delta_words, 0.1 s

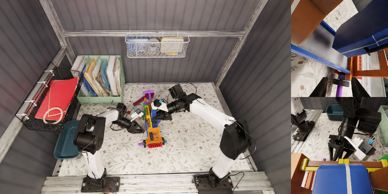R 48 685 410, -84 52 -15, -16 1 99, 29. L -25 811 384, 86 48 -18, 26 -71 -65, 37. Camera 894, 0 78 63, 100 0 0

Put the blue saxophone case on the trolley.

R down 10 away 6 tipaway 1 cw 1 tipright 1 close 29 L tipaway 0 open 1
